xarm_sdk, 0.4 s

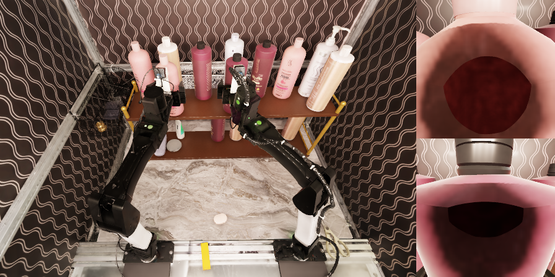R 501 -46 478, 100 3 8, 3 -100 1, 92. L 499 202 471, 100 -6 2, -6 -100 0, 91. Camera -122 51 907, 63 1 -78, -1 -100 -2
right.set_servo_cartesian([501.4, -46.4, 477.8, 7.6, -85.5, 173.9])
right.set_gripper_position(847)
left.set_servo_cartesian([499.4, 202.2, 470.6, -10.6, -88.8, -172.6])
left.set_gripper_position(842)

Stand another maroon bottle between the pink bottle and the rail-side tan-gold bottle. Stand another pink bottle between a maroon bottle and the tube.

right.set_servo_cartesian([500.6, -46.8, 478.1, 7.6, -85.5, 173.9])
right.set_gripper_position(460)
left.set_servo_cartesian([499.4, 202.2, 470.8, 0.5, -88.8, -183.6])
left.set_gripper_position(464)
